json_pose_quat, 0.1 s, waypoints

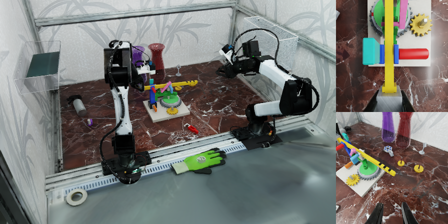R 245 -224 220, 72 52 -46, 59 -81 0, 25. L 339 149 144, 2 -41 -91, -100 -2 -1, 26. Camera -805 397 861, 76 -26 -60, -32 -95 0
{"right": {"position": [0.245, -0.224, 0.220], "rotation": [0.161, -0.813, -0.264, -0.493], "gripper": 0.025}, "left": {"position": [0.339, 0.149, 0.144], "rotation": [0.143, 0.696, -0.686, 0.155], "gripper": 0.026}}

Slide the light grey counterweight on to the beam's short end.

{"right": {"position": [0.274, -0.203, 0.210], "rotation": [0.164, -0.836, -0.199, -0.485]}, "left": {"position": [0.338, 0.151, 0.148], "rotation": [0.140, 0.697, -0.686, 0.156], "gripper": 0.042}}
